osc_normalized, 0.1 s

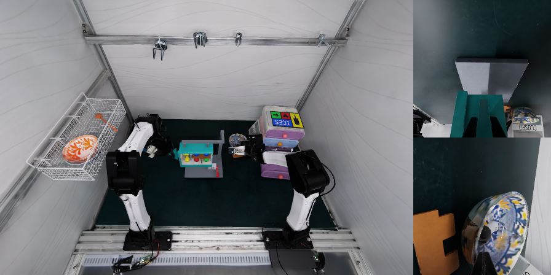R 476 -157 60, 69 28 -66, 68 4 73, 3. L 364 228 145, -1 -42 -91, 100 0 -2, 10. Camera -125 64 865, 64 -2 -76, -1 -100 1

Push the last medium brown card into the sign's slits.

[-0.002, -0.002, -0.014, 0.003, 0.011, 0.006, 0.96, 0.000, 0.000, 0.000, 0.000, 0.000, 0.000, 1.00]
